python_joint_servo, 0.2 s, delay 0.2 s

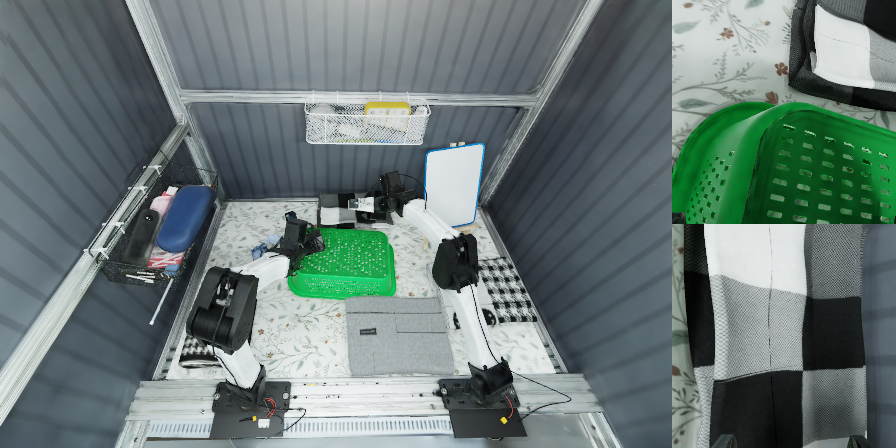R joints 20 147 137 -37 -14 -73, 599 -36 110, 54 47 -70, 79 -1 61, 49. L joints -18 97 56 2 -5 -29, 447 176 103, 76 -16 -64, 10 -93 34, 90. Camera -131 90 864, 65 -1 -76, -1 -100 1
right.servo_j([0.351, 2.559, 2.399, -0.641, -0.249, -1.281])
right.gripper.move(0.049)
left.servo_j([-0.315, 1.695, 0.974, 0.037, -0.089, -0.515])
left.gripper.move(0.090)

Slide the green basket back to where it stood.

right.servo_j([0.351, 2.585, 2.383, -0.658, -0.256, -1.278])
